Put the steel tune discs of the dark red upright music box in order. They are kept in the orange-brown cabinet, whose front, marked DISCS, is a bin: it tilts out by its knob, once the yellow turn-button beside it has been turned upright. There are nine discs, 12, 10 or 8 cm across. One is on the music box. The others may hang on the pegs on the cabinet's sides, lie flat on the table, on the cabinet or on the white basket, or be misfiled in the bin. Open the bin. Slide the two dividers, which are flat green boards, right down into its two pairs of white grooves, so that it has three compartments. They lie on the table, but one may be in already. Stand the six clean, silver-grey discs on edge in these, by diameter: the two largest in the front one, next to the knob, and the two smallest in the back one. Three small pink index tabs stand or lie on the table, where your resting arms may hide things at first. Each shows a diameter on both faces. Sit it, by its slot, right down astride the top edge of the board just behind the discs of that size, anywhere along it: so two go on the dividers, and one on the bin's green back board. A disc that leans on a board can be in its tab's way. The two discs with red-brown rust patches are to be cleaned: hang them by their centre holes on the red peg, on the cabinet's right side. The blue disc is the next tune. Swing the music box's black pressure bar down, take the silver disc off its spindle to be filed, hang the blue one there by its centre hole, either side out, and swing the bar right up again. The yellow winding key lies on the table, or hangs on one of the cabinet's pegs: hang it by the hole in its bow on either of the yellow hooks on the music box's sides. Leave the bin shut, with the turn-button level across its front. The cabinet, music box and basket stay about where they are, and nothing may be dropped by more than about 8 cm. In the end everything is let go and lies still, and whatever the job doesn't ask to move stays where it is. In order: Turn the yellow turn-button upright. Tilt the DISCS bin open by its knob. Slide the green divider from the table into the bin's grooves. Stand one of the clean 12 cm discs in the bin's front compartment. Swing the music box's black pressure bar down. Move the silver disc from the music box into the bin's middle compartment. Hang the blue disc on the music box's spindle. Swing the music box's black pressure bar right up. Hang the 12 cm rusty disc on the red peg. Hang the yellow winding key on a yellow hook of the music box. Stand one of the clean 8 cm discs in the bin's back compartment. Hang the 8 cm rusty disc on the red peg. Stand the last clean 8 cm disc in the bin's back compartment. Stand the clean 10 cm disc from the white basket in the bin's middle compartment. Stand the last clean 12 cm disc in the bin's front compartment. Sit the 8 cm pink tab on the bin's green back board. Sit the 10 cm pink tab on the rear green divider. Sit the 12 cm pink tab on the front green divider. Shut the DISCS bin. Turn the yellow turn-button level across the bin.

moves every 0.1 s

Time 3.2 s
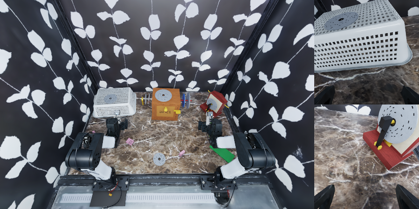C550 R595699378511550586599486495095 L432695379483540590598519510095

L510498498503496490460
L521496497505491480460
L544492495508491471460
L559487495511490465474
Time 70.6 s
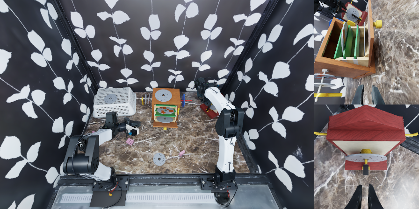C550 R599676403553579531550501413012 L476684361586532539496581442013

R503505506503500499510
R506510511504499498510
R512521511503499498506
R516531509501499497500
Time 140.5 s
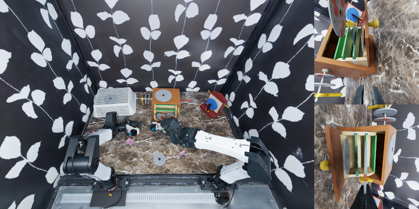C550 R519662358488552585504415552003 L476684361586532540496581442013

R514455507489508517498
R523449515490513522498
R529455518489516524498
R536472522488519523498
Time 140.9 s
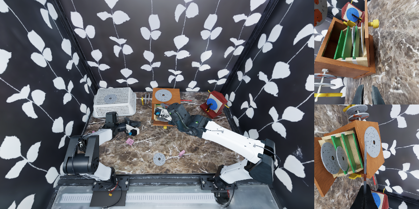C550 R526644365488554584530422555003 L476684361586532540496581442013

R539485525488522522498
R541496527488523521498
R540505530489524520498
R539514531488525520498
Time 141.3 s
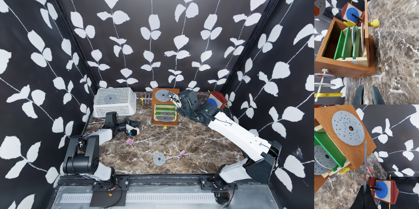C550 R541639374497558581560436548003 L476684361586532540496581442013

R537518532488525520498
R539517535489527522498
R542514538490529524498
R541516540491529527498
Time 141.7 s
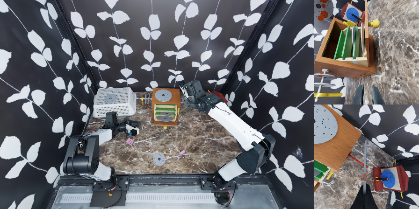C550 R555642386509565575583454531003 L476684361586532540496581442013

R538520539492528529498
R530532532492524530498
R524541527492520531498
R516547517492515529498
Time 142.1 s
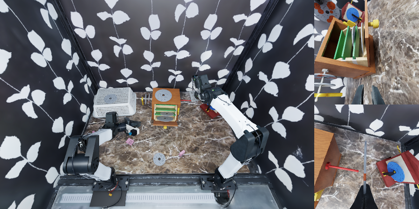C550 R568649396510572568598480508003 L476684361586532540496581442013

R510551511493511526498
R503550505493507520498
R500543503494505516498
R495525504497503511498
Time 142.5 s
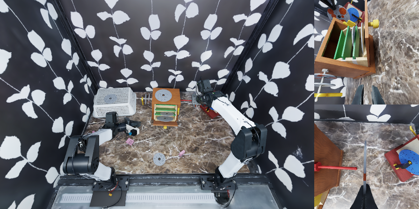C550 R571662396503578562600497499003 L476684361586532540496581442013

R491514505499501507498
R490509505500500505498
R491510505499499503498
R492511504
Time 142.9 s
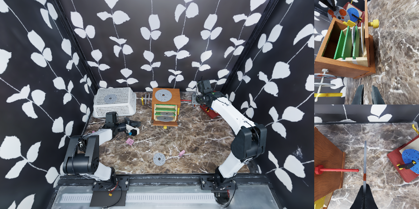C550 R570662396501577563600501497003 L476684361586532540496581442013

R493512503498499502498
R494512503498499502498
R495512503497499501498
R495512502497499501498
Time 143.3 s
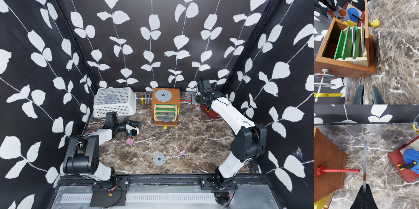C550 R569662397501577564600501497003 L476684361586532540496581442013

R495513502497499501498
R496510502
R497506501
R498502500
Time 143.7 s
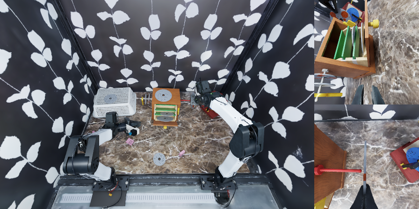C550 R568665397500579562600502498003 L476684361586532540496581442013

hold
hold
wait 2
R500501499501501500498
R499501499502502499498
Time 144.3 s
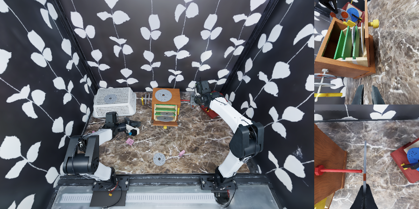C550 R568666397499579562600502498003 L476684361586532540496581442013

R498501499502502499498
R497496500503502499498
R498493501503502499498
R497493501503501500498
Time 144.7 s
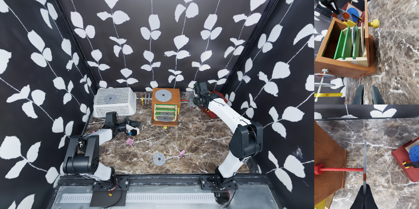C550 R567667397501579562600502497003 L476684361586532540496581442013

R496493501
R495493501
R493493502
R492493502
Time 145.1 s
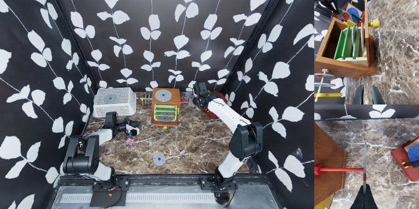C550 R567667396502578562600501495003 L476684361586532540496581442013

R492494502
R491493502
R491494502
R491494502
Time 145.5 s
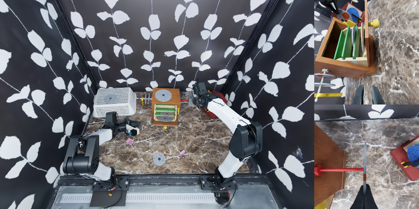C550 R566667396503578562600500494003 L476684361586532540496581442013

R491494503
R492494503
R492494503
R492494503502498501498
R492494503
R492494503501498502498
R492494503501498502498
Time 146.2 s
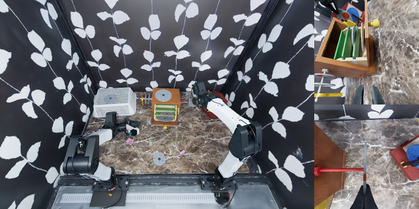C550 R566667396505578562600499494003 L476684361586532540496581442013

R492494502502498502498
R493494502502498503498
R493495502502498503498
R493495502502498502498
R493495502502498502498
R494495502502498502498
R494495502502498502498
R494495502502498502498
R494495502502498502498
R494495502502498502498
R494495502502498502498
R494495502502498502498
R495495502502498502498
R495495502502498502498
R495496502502498502498
R495495502502498502498
R495496502502498502498
R495496502502498502498
R507498501501500501498
R518500500500501500498
R518500500
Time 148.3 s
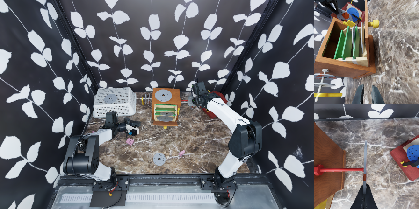C550 R566667397504578562600500495003 L476684361586532540496581442013

R517500500
R512501498
R507502497499501498498
R512501497499502498498
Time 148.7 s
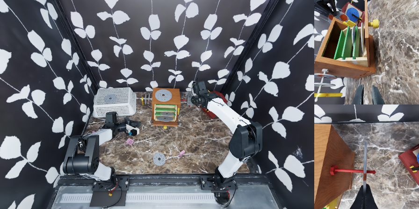C550 R561665397494577564600507502003 L476684361586532540496581442013

R530500496499507495498
R535500497499509493498
R532500496499509493498
R533501496499509492498
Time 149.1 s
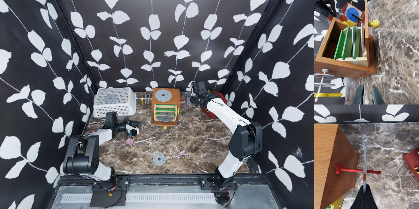C550 R559665397491577564600509504003 L476684361586532540496581442013

R534501496499509492498
R534501496499509492498
R533501496499509492498
R533501496499509492498
R534501496499509492498
R533501496499509492498
R529501495499509492498
R528501495499509492498
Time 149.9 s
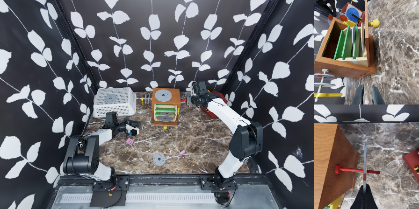C550 R560665397490577564600509504003 L476684361586532540496581442013

R526501496499509492498
R523501496499508492498
R518500497499507493498
R514500497499505494498
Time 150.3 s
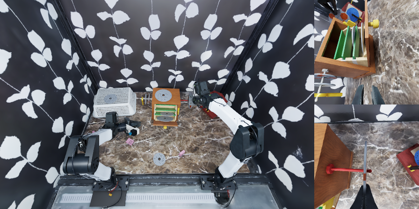C550 R564665397496577564600506500003 L476684361586532540496581442013

R511500498499504495498
R507500499499503497498
R506500499499502497498
R506500499499502497498
R506500499499502497498
R506500499499502498498
R506500499499502498498
R505500499499502498498
R505500499499502498498
R505500499499502498498
R505500499499502498498
R505500499499502498498
R502500499499503498498
R500500500499503498498
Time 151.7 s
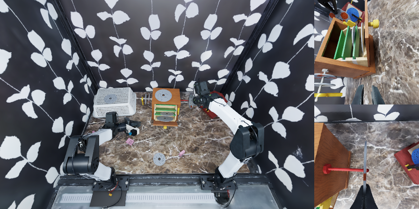C550 R565665396498577563600504499003 L476684361586532540496581442013

R496500500499503498498
R491500502500503499498
R485500504
R479500506
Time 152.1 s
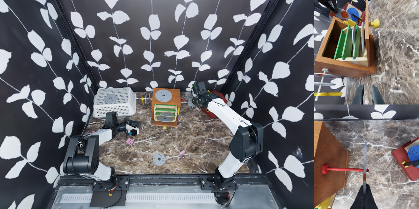C550 R565665395503578562600499496003 L476684361586532540496581442013

R474500508
R470500509502499504498
R466501509502498505498
R462501510502496507498
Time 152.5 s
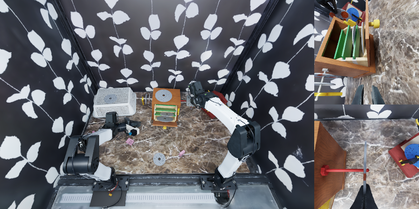C550 R564665395510578562599494492003 L476684361586532540496581442013

R463502510502495508498
R464502510502494509498
R465501510502493510498
R465501509502493510498
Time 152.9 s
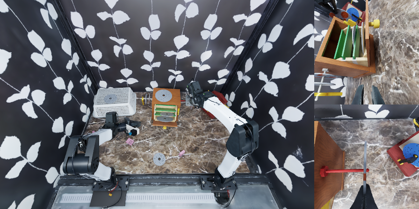C550 R564665395512578561599493490003 L476684361586532540496581442013

R465501509503492510498
R465502509503492510498
R466501509503492511498
R468501509502492511498
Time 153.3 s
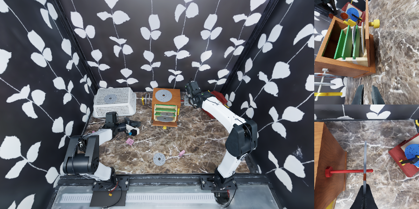C550 R561665396511578562599493491003 L476684361586532540496581442013

R474501508502493510498
R483502506501495508498
R490502505501496506498
R495503505500498504498
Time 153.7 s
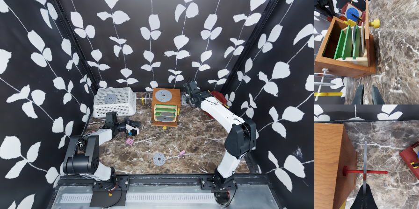C550 R555665396502578563600501496003 L476684361586532540496581442013

R499503504
R502503504
R504502503
R505502502
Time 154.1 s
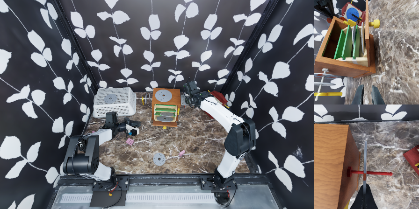C550 R553665397499578563600503498003 L476684361586532540496581442013

R505502501
R504502501
R503501501
R503501501
R503501500
R503501500
R503502500
R503501500
R503501500
R503501500
R503501500
R502501500
R503502500500501499514 L498492511499495494507
R503502499500501499509 L496484521499489488507
R504501495498501498507 L494483527495483481500
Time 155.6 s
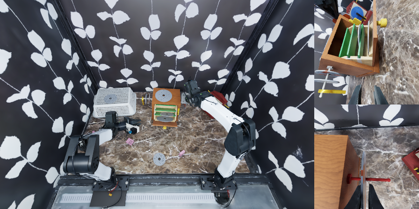C550 R554663400500574567600504496013 L476682363586529542501582442019

R502506484493500498500 L492485529492478476500
R501505475491499497500 L489486533489474473500
R500505468489498497500 L487483536489471470500
R499499461489498498500 L485480540489469468500
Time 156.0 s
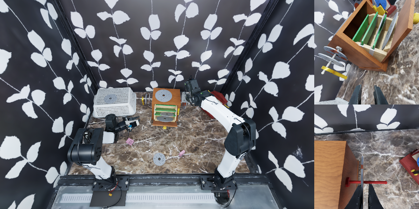C550 R555661401502573569600503494012 L473683372578516560536567435019

R500489457490498498500 L485480540489467466500
R498483457492497499500 L485480540489466465500
R495482459493496499500 L483481539489465464500
R496494464491497499500 L482482538489465464500
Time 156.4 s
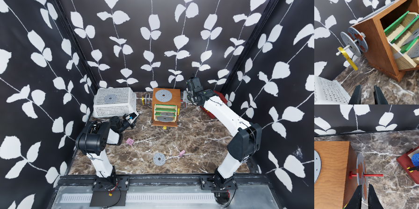C550 R555653396501571570600504494012 L471681383560507579571540442019

R498505468490497498500 L482482538489465465500
R499513471489497498500 L484479537492469468500
R498514472489497498500 L486478535494472471500
R498514472489497498500 L487482528496477478500
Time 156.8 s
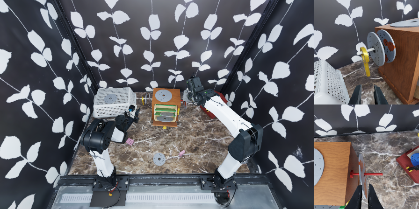C550 R555652395501571570600504494012 L470677392540501592591512460019

R498514472489497498500 L490487521497482483500
R499513474490497498500 L491493513498488489500
R501514479491497498500 L492496508499492494500
R502514485492498498500 L494498506500494497500
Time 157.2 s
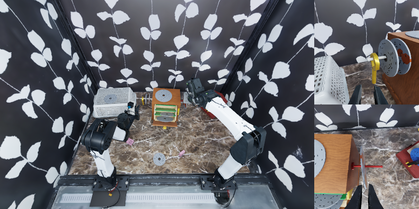C550 R555652390501574567600503495012 L468675395530501595595502470019

R501513491493499498500 L496497505501496498500
R500509495495499499500 L497496504502496498500
R499505499 L498495504502497499500
R499503501 L499495503502498499500
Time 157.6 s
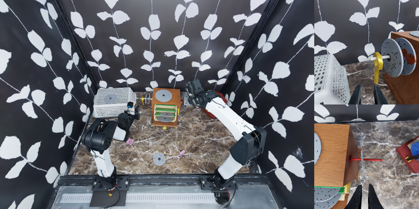C550 R555655388501578563600502496012 L467675396528501596596501472019

R499501503 L500495502
R499501504 L500496501
R499500503 L500497500
R499500503 L500497500
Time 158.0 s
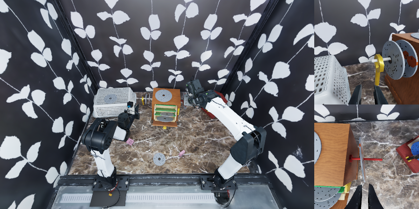C550 R555655388501578563600502496012 L467675396527500596596501473019

R499500503 L500498500
R499499503
R499498503
R500497502
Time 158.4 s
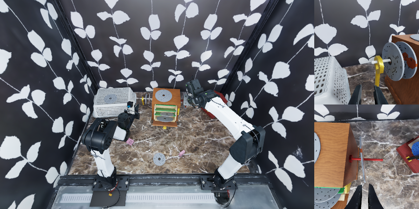C550 R555655388501578563600502496012 L467674396527499596596501473019

R500497501
hold
hold
hold
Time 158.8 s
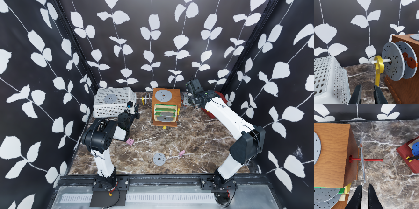C550 R555655388501578563600502496012 L467674396527499596596501473019

hold
hold
hold
hold
